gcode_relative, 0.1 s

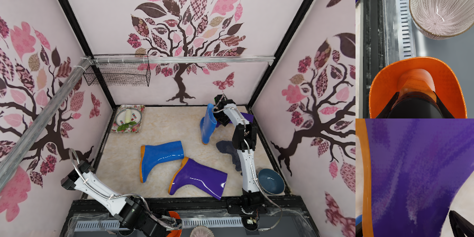R 545 -262 46, 25 -12 -96, -71 -70 -10, 95. L -77 97 75, -5 -55 -83, -100 9 0, 43. Camera -123 60 882, 64 -1 -77, -2 -100 0

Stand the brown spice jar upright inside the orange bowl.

T1 G91 G1 X-0.4 Y-0.2 Z-0.4 A0.0 B0.0 C0.0 S95.2
T2 G91 G1 X0.0 Y0.0 Z0.0 A0.0 B0.0 C0.0 S0.0
